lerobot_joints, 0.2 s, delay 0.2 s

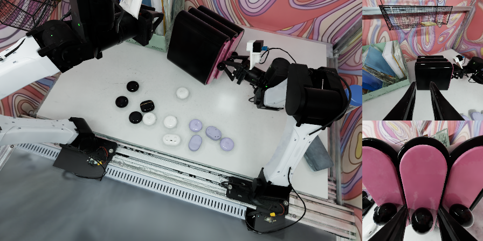R joints 8 124 51 72 -63 20, 421 -97 113, 34 94 -1, 88 -32 -37, 50. L joints -35 61 61 -18 -12 -2, 318 121 338, 88 -37 -29, -39 -92 -2, 24. Camera -96 -66 696, 38 10 -92, 28 -96 0
{"right_j1.pos": 7.8, "right_j2.pos": 124.5, "right_j3.pos": 50.5, "right_j4.pos": 72.5, "right_j5.pos": -62.8, "right_j6.pos": 20.4, "right_grip.pos": 53, "left_j1.pos": -35.2, "left_j2.pos": 61.1, "left_j3.pos": 61.5, "left_j4.pos": -17.6, "left_j5.pos": -12.1, "left_j6.pos": -2.4, "left_grip.pos": 25}

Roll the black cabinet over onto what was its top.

{"right_j1.pos": 6.7, "right_j2.pos": 123.4, "right_j3.pos": 52.6, "right_j4.pos": 68.7, "right_j5.pos": -68.6, "right_j6.pos": 30.3, "right_grip.pos": 40, "left_j1.pos": -33.1, "left_j2.pos": 52.0, "left_j3.pos": 58.8, "left_j4.pos": -27.1, "left_j5.pos": -18.8, "left_j6.pos": -5.5, "left_grip.pos": 40}
